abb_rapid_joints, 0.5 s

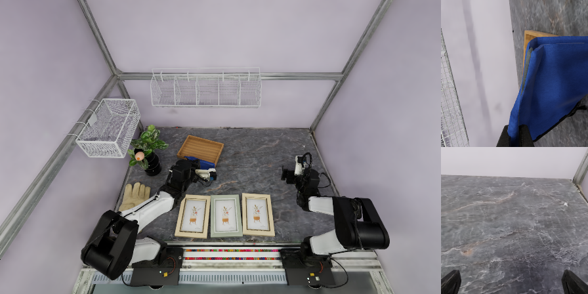R joints -3 86 22 43 -1 -2, 387 -321 99, 92 -3 -38, -2 -100 3, 91. L joints -24 75 33 20 -8 88, 373 162 170, 89 -24 -38, -36 12 -92, 9. Camera -108 58 882, 63 -1 -78, 0 -100 1
T_ROB_R: MoveAbsJ [-3.0,86.5,21.6,43.2,-1.0,-1.9], vmax, fine, tool0;
T_ROB_R: g_MoveTo 91.0;
T_ROB_L: MoveAbsJ [-24.2,74.8,33.4,19.8,-8.3,88.5], vmax, fine, tool0;
T_ROB_L: g_MoveTo 8.6;

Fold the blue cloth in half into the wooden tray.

T_ROB_L: MoveAbsJ [-8.0,77.8,42.9,9.6,9.0,95.0], vmax, fine, tool0;
T_ROB_L: g_MoveTo 0.0;
